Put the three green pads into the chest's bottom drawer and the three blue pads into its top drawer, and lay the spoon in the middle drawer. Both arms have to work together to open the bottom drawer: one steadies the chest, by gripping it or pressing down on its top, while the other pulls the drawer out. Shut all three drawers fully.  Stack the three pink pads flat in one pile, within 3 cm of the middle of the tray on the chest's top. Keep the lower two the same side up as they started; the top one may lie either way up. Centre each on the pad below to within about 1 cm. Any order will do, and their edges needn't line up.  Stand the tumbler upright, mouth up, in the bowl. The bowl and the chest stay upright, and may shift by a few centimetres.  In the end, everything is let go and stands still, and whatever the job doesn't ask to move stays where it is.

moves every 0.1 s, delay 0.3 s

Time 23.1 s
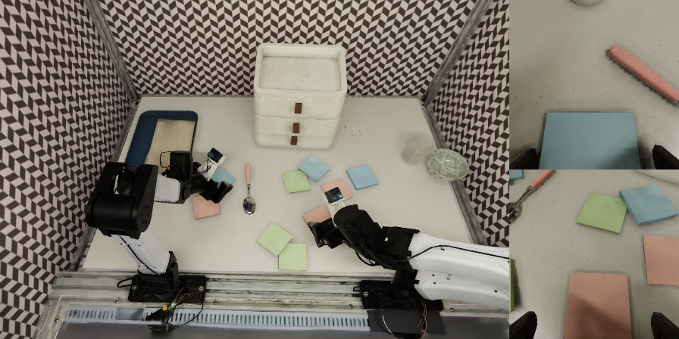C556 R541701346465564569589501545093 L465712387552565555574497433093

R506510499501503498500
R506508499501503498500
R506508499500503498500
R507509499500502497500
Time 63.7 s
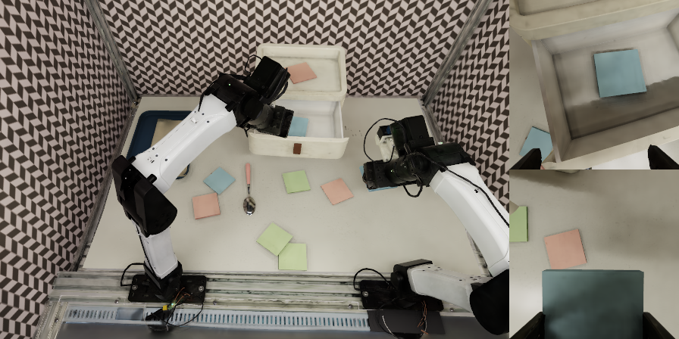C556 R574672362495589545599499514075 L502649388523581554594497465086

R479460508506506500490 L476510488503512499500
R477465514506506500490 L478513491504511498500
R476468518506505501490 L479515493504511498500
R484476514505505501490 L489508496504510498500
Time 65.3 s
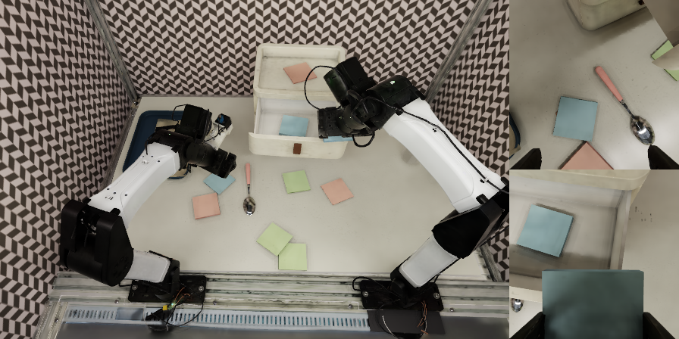C556 R543646384498584554600499505075 L468680380530584545584499446086

R476496529504504500490 L493532508503512499500
R483497520503504499490 L498522507503511499500
R487498514503503499490 L501517506503510498500
R489497510503503499490 L503514506503509498500
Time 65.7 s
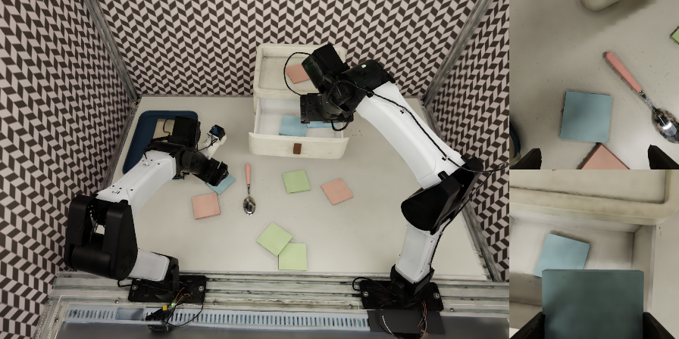C556 R534646395499583556600500502075 L462691381532584543581499441086

R489497509504502500490 L502517504502508498500
R489498509504502500490 L502517502501507498500
R491498508503502499490 L502514501501506498500
R491496509504502500490 L503510501501505498500
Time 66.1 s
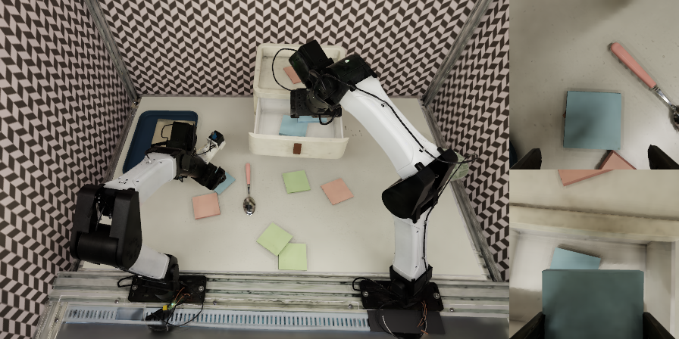C556 R530648399500583556600500500075 L461697383534584542578501437086

R491496508504502500490 L503509501501505498500
R493497506503501499490 L502509500500505498500
R492496507504501500490 L502511499499505498500
R493496506503501500490 L502510499499505498500
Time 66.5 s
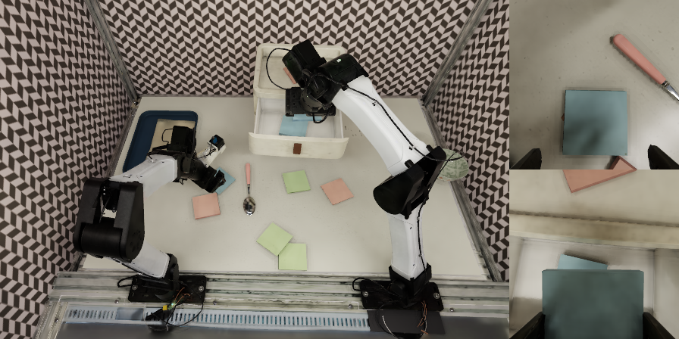C556 R528649401501583556600500499075 L461700384534584542576501435086

R495496504503501499490 L503507498499504498500
R496495503503501499490 L503504498500504498500
R497495502503501499490 L503503497500504497500
R498495501503501499490 L503503497500503497500
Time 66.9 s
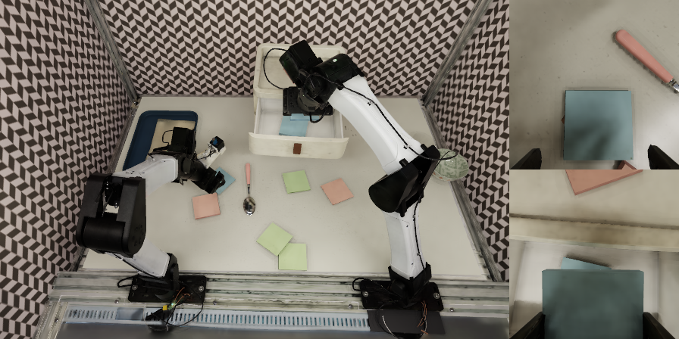C556 R526650403501583556600500498075 L460703384535584541575501434086

R498494502503501500490 L503503497499503497500
R498496502 L504502498499503498500
R499497502 L503501499
hold
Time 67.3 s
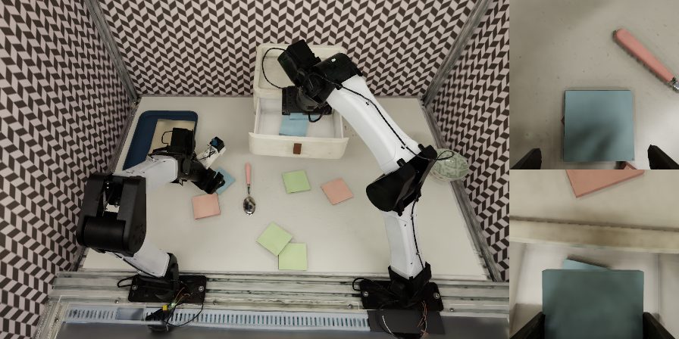C556 R526649403502582557600500498075 L460703384536584541575501434086

hold
hold
hold
hold
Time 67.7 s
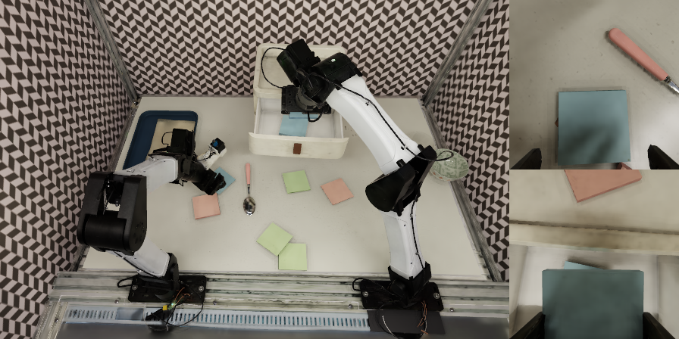C556 R526648403502582558600499497075 L461704383538584539573499432086

hold
R498512504498499501490 L502507505501499500508
R496526507494499501490 L504514510502498500508
R497537506492499501490 L505519510502498500506
R498539504491499501490 L505519506
R499533502493499502490 L504513504
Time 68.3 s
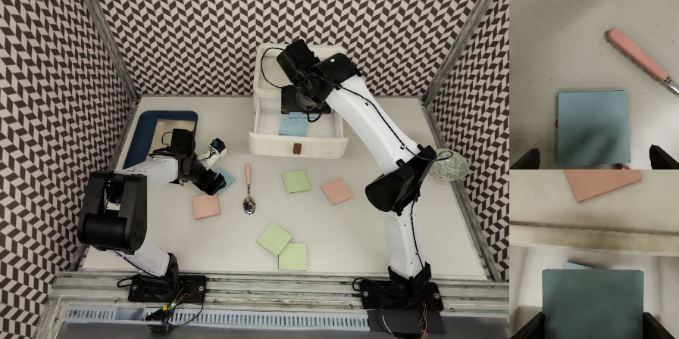C556 R525650404502582557600499497075 L462705385538584540573499432093

R501522502495500503490 L504509504
R501516502496500503490 L503508503
R502511501497500503490 L502509501500498501500
R502511500497500503490 L502509500
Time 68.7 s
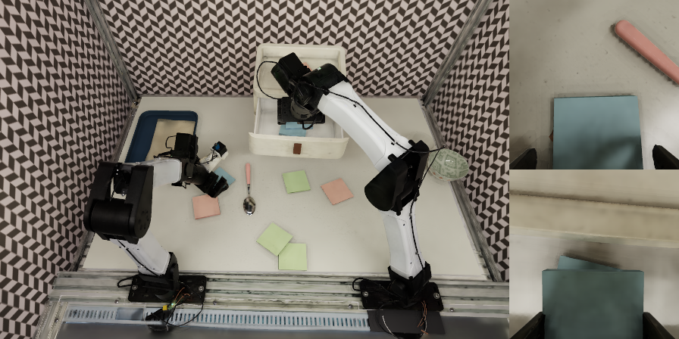C556 R524662404503586550600497498075 L462710386539583540573499432093

R504512499496500502490 L502506500
R504509499496500502490 L502504499
R505508499497501503490 L501503499
R505510499496501502490 L501503498
